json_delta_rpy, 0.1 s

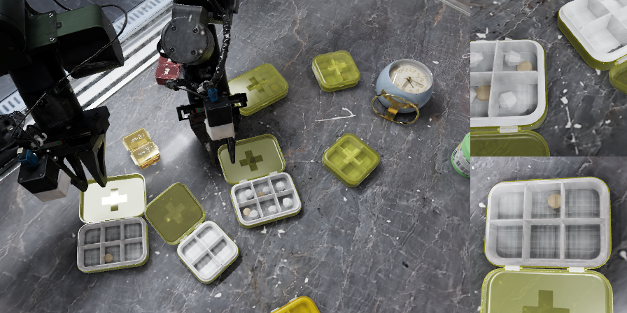R 186 -189 66, 51 -23 -83, -62 -77 -17, 25. L 283 -29 30, 68 -44 -59, -55 -83 -1, 26. Camera 484 -221 569, -31 34 -89, 74 67 0

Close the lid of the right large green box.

{"right": {"position": {"x": -0.8, "y": -1.6, "z": -5.1}, "rotation": {"roll": -0.3, "pitch": 0.1, "yaw": 0.0}, "grip": 0.28}, "left": {"position": {"x": 0.4, "y": 0.4, "z": 1.1}, "rotation": {"roll": -0.1, "pitch": -0.3, "yaw": 0.1}}}
